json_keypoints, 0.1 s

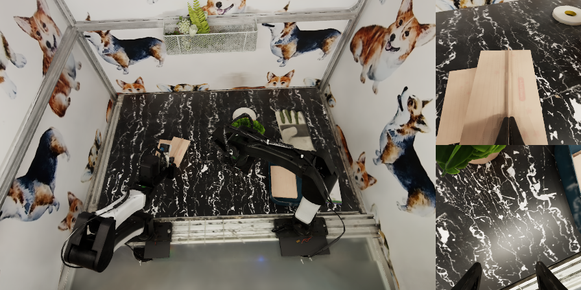R 216 -74 145, 16 -9 -98, -52 -85 -1, 58. L 286 212 86, 80 -29 -52, -33 -94 1, 2. Camera -191 1 983, 52 1 -86, -3 -100 -3
{"right": {"points": [196.8, -63.5, 263.3, 236.1, -40.8, 145.6, 195.4, -107.3, 145.0]}, "left": {"points": [189.3, 246.5, 148.3, 281.9, 201.5, 85.6, 289.3, 222.3, 85.5]}}

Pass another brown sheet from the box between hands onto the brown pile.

{"right": {"points": [185.8, -155.5, 246.9, 218.4, -122.3, 129.7, 199.7, -197.6, 128.8]}, "left": {"points": [217.3, 278.0, 139.7, 318.8, 249.7, 81.4, 322.3, 269.4, 81.4]}}
